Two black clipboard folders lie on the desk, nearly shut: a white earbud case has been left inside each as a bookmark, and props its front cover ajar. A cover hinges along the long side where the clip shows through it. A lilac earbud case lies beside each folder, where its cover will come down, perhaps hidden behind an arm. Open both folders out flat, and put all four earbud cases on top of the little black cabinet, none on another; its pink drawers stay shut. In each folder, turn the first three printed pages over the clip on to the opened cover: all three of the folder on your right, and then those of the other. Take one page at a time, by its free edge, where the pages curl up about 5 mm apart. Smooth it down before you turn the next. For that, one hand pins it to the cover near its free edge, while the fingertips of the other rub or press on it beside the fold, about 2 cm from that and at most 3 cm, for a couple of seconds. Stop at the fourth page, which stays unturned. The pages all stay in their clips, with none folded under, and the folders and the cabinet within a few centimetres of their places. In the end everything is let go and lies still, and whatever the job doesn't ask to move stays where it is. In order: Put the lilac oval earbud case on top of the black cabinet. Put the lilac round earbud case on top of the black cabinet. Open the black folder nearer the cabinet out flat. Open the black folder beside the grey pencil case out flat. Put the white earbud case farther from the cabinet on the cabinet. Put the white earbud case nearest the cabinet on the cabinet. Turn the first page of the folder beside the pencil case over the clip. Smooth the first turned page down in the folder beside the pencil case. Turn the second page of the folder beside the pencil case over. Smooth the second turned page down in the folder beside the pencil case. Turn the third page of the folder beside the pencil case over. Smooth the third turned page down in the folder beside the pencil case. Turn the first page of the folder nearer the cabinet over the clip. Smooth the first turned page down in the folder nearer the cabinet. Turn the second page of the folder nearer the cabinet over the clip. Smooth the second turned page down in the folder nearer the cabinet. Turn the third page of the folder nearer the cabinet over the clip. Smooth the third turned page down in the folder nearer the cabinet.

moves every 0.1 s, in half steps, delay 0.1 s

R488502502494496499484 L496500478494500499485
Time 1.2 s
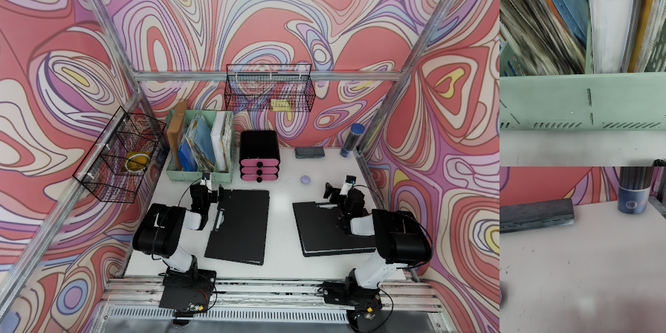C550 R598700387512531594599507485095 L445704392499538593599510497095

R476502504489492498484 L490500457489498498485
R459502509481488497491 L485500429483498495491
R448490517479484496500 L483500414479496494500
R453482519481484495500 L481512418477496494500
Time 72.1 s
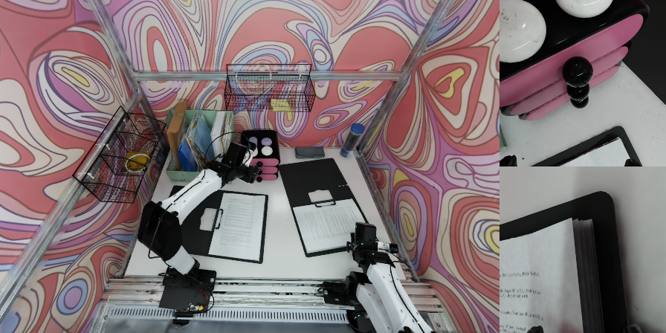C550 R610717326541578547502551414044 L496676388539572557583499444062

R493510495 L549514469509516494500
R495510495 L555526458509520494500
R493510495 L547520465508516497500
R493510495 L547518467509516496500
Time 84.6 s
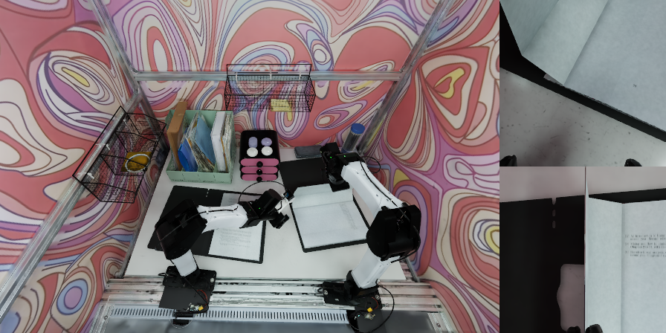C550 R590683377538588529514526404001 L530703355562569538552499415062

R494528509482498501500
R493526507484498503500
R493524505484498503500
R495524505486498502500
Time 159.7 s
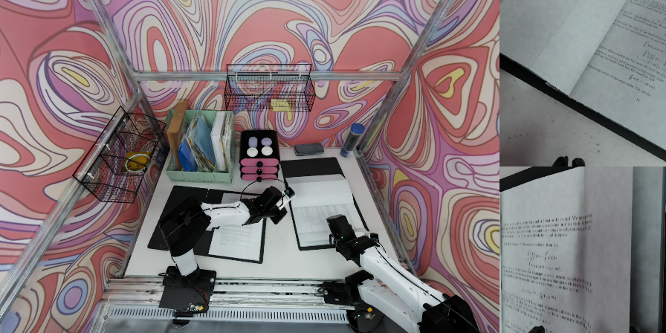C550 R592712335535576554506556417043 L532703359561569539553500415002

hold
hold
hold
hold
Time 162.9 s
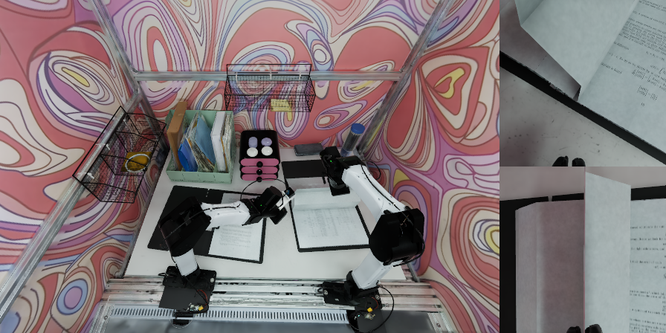C550 R590684373539588526505527404001 L532703359561569539553500415002

R503518504482494499499
R503516506482494499499
R503516506484494499499
R504516499484494499499
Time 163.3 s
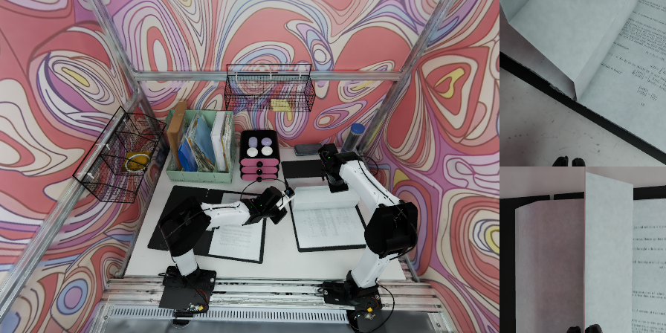C550 R590685375539589523505523403001 L532703359561569539553500415002

R504516491486494499499
R504516487488496500499
R504514487488496500499
R504514487488496500499
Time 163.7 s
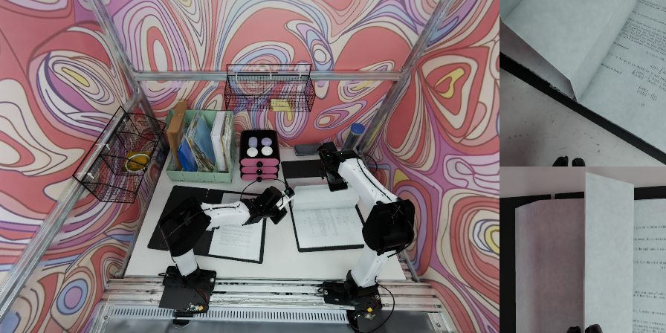C550 R590685376539589522505522403001 L532703359561569539553500415002

R504514489488496500499
R504514491490496500499
R503510493494496499499
R501504496
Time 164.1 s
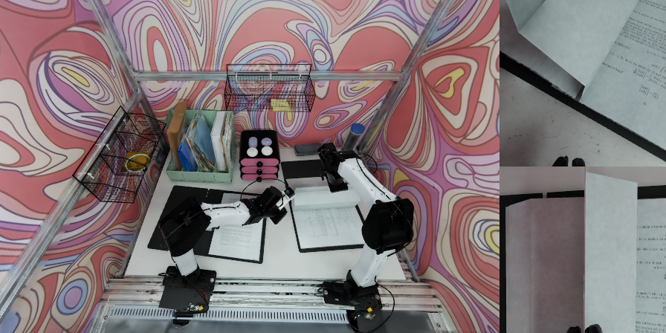C550 R590687375539590519507518402001 L532703359561569539553500415002

hold
hold
hold
hold
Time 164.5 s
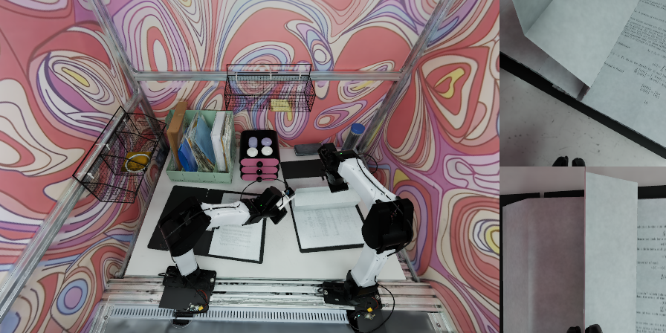C550 R590687375539590519508517402001 L532703359561569539553500415002

hold
hold
hold
R500496502
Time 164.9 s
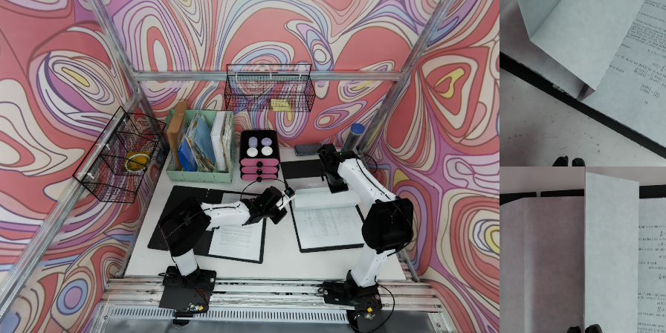C550 R590687375539590518508516402001 L532703359561569539553500415002

R500496502
R507496503
R513496504
R517496503
R521496502
R517494503
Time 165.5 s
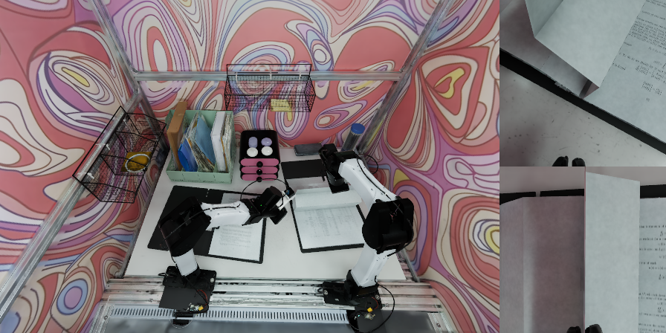C550 R592688375539590518508516402001 L532703359561569539553500415002

R511492502
R507490503
R505490503
R505490503
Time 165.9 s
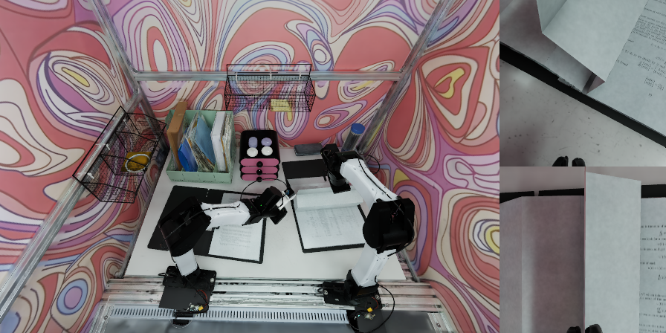C550 R593688375539590517508515402001 L532703359561569539553500415002

R505490503
R504492501
R502492502
R502492502
R502496500
hold
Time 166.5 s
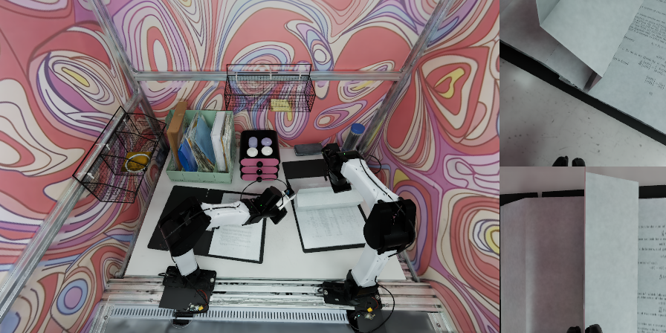C550 R593687375539590519508517402001 L532703359561569539553500415002

hold
hold
R498510521500502502540
R493518542502500502540
R488530569504500501529
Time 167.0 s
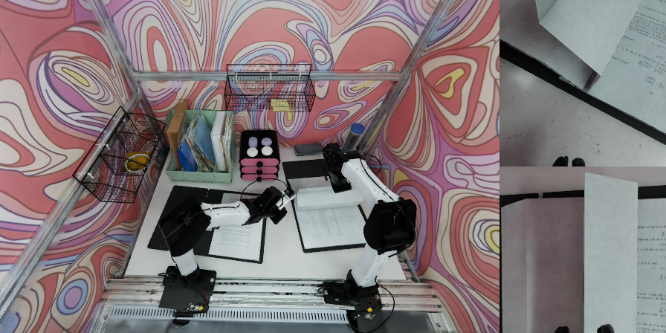C550 R594687376539590519508517402026 L532703359561569539553500415002

R481544589504498501505
R480552591504498501500
R480550591506498501500
R478546591506498501500
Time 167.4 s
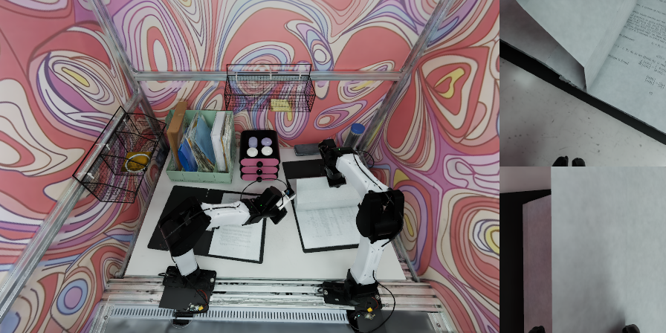C550 R593691387539590522508520402043 L532703359561569539553500415002

R478544591508498501500
R479556587511498502500 L518502509
R482566580513498502500 L536502518
R485560564511498502500 L540500519
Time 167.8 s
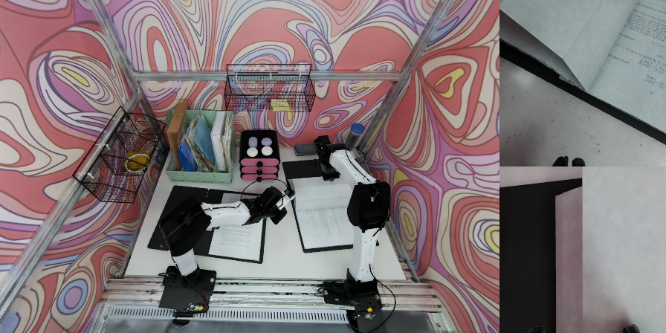C550 R591697399539588526508525404043 L532704359561569538553500415002

R486558557508498501500 L558492528
R487558551508498501500 L571488532
R486558547508498501500 L579492535
R488564535 L581500532
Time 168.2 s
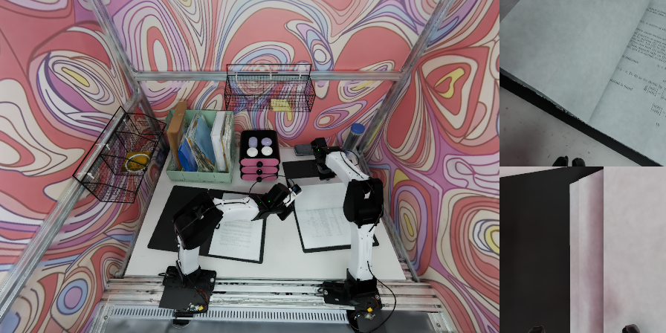C550 R590705407538587530507530405043 L543704365562568539553500415002

R490568522498498500500 L577506531
R490570512494498499500 L570508530
R490568502492498499500 L553522521
R491562496494498499500 L533534512
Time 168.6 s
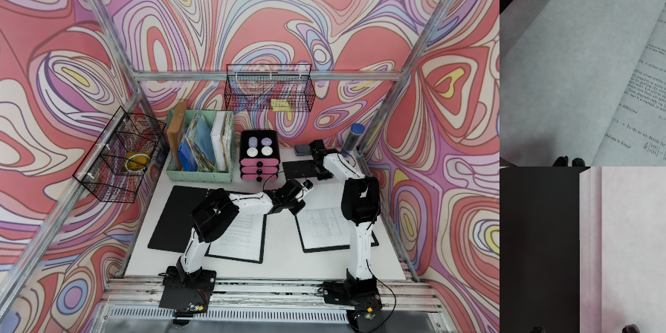C550 R590709409538587532507531405043 L553706370562568539553500415002

R492554491494498499500 L519542505
R491544496 L517528503
R493540493 L517514505
R493540493 L519504507503500493500
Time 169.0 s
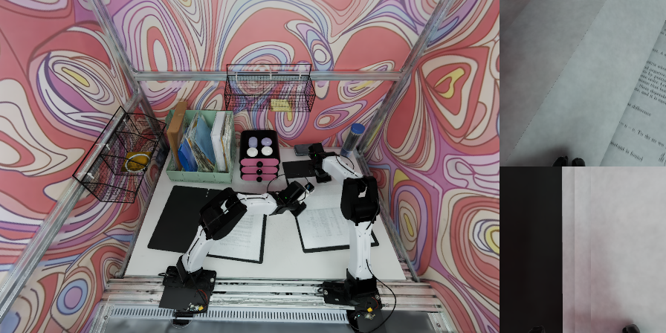C550 R590713408538587531507530405043 L554714370559571537553500415002

R492540491 L519504507503500493500
R492534491 L515510503503500495500
R493528495 L513510502
R491524496 L511512502
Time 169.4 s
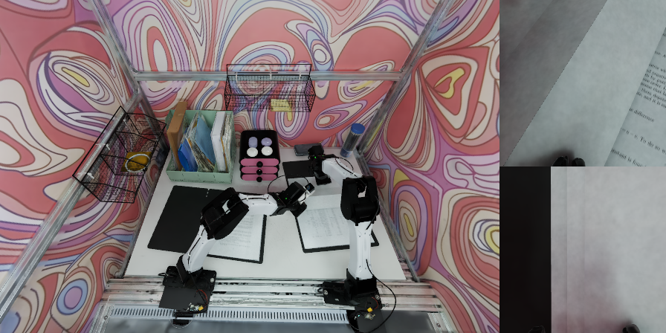C550 R590716407539587531508530405043 L555715371560570538553500415002

R489524496 L510516500
R489524494 L508524499
R491524494 L506522497
R491524494 L503518495
